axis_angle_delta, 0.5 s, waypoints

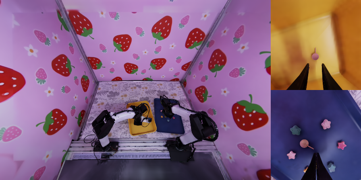R 271 -267 25, 20 -22 -95, -73 -68 1, 2. L 182 16 51, -5 -22 -97, -99 14 1, 32. Camera -105 60 889, 63 0 -78, -1 -100 0

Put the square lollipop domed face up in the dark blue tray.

right position: -0.1 0.1 -0.8; rotation: 0.16 0.11 0.98 0.1; gripper: 0.0
left position: 0.0 -0.6 -1.1; rotation: -0.03 -0.13 0.99 0.3; gripper: 3.2
